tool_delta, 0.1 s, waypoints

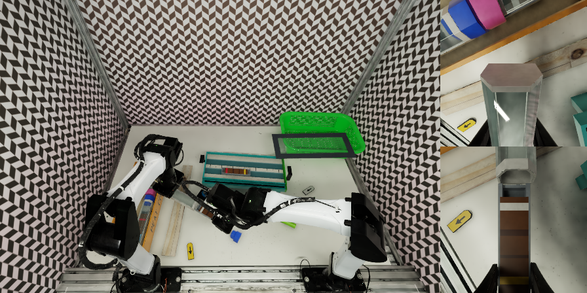R -1 752 299, -37 90 23, 50 -2 87, 29. L -178 757 400, -3 100 3, 48 -1 88, 37. Camera 883, 0 77 63, 100 -1 0

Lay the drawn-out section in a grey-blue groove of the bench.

R502499499500501501488 L504502500499499503488
